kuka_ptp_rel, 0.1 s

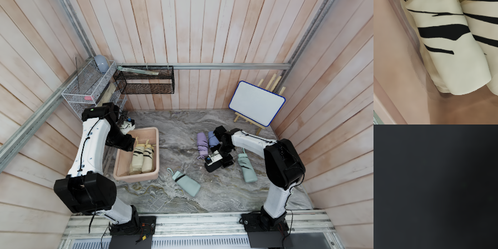R joints 25 111 74 -53 -8 -91, 303 -137 23, -8 13 -99, 90 43 -1, 84. L joints 10 95 99 -91 0 28, 294 354 214, 6 1 -100, -31 -95 -3, 65. Camera -49 62 800, 63 -1 -77, -2 -100 0

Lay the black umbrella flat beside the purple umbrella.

R: PTP_REL {A1 0.03, A2 0.06, A3 0.08, A4 -0.05, A5 0.01, A6 0.00}
R: GRIP(85.0)
L: GRIP(64.6)
